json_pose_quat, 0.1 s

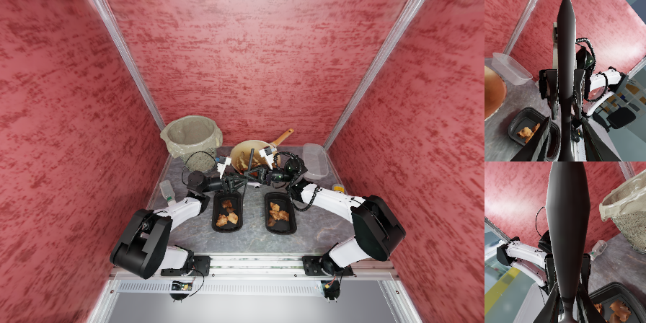R 289 44 304, 2 100 6, 78 2 -62, 17. L 272 54 284, 11 -99 11, -78 -2 62, 36. Camera -55 70 798, 63 -1 -77, 0 -100 1
{"right": {"position": [0.289, 0.044, 0.304], "rotation": [0.653, -0.621, -0.291, -0.321], "gripper": 0.017}, "left": {"position": [0.272, 0.054, 0.284], "rotation": [0.653, 0.617, -0.254, 0.359], "gripper": 0.036}}

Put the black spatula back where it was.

{"right": {"rotation": [0.653, -0.621, -0.292, -0.321], "gripper": 0.000}, "left": {"position": [0.271, 0.060, 0.284], "rotation": [0.654, 0.616, -0.255, 0.358]}}
